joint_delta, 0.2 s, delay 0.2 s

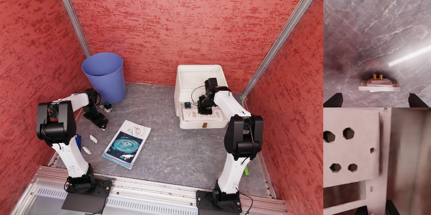R joints 8 113 95 -54 -8 -89, 442 -221 127, 29 16 -94, 94 11 31, 20. L joints 12 109 73 -53 0 40, 335 375 44, 2 1 -100, -48 -88 -2, 79. Camera -114 -32 821, 62 4 -78, 10 -99 2

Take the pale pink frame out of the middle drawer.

R504473610342503502489 L501531476534500499499
